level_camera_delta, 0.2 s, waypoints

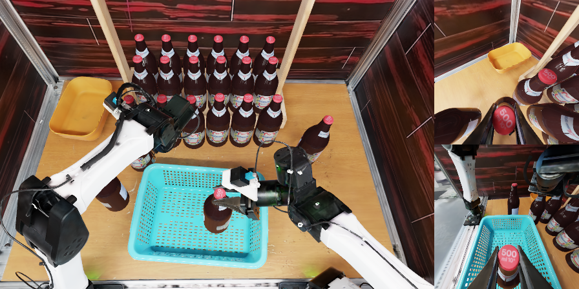R 25 630 212, -94 34 6, 7 2 100, 29. L -220 649 400, -66 56 50, 59 -2 81, 29. Camera 867, 3 88 48, 100 -3 0

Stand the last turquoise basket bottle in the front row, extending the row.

R498475510506508501471 L502503500498500499471
